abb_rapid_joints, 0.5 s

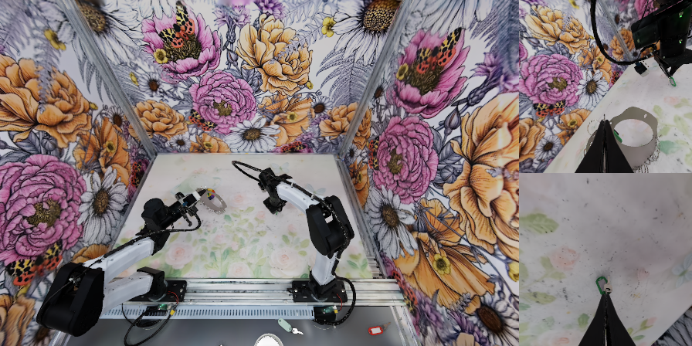R joints 28 102 73 -52 9 -9, 328 -157 76, 23 -7 -97, 58 -79 19, 1. L joints -12 63 19 43 30 35, 307 149 220, 74 -67 -2, -56 -60 -56, 2. Camera -149 -83 875, 65 1 -76, 0 -100 0
T_ROB_R: MoveAbsJ [28.3,102.4,73.4,-51.7,9.1,-9.5], vmax, fine, tool0;
T_ROB_R: g_MoveTo 1.3;
T_ROB_L: MoveAbsJ [-12.4,63.0,18.6,43.1,29.9,35.1], vmax, fine, tool0;
T_ROB_L: g_MoveTo 1.8;

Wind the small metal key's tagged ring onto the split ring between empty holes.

T_ROB_R: MoveAbsJ [28.3,103.1,73.5,-50.2,8.1,-10.1], vmax, fine, tool0;
T_ROB_R: g_MoveTo 0.0;
T_ROB_L: g_MoveTo 0.0;
